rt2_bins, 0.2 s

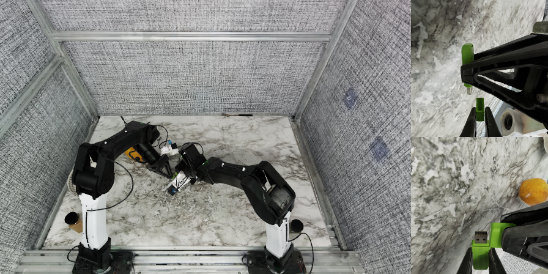R 334 53 85, 38 53 -76, 40 64 65, 17. L 304 93 107, -39 -59 -70, -37 -60 71, 7. Camera -138 -56 893, 64 0 -77, 0 -100 0

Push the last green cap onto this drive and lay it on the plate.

0 128 128 127 128 128 129 255 128 128 128 128 128 128 255
